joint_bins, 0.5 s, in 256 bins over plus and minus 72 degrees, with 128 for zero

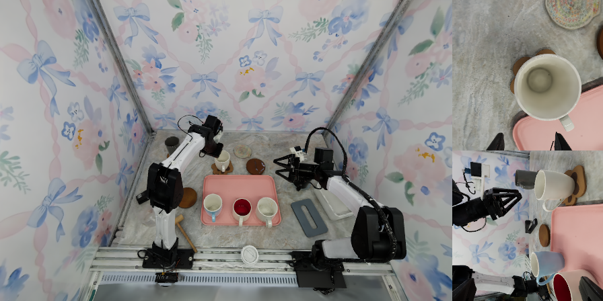R joints 0 81 50 -10 -66 44, 328 -150 219, 30 91 -27, 4 -30 -95, 92. L joints -21 113 106 -59 1 1, 440 135 171, 35 -16 -92, -37 -93 1, 39. Camera -133 79 902, 63 0 -78, 1 -100 1

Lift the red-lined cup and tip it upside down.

137 134 115 192 137 181 253 96 104 92 128 116 81 111
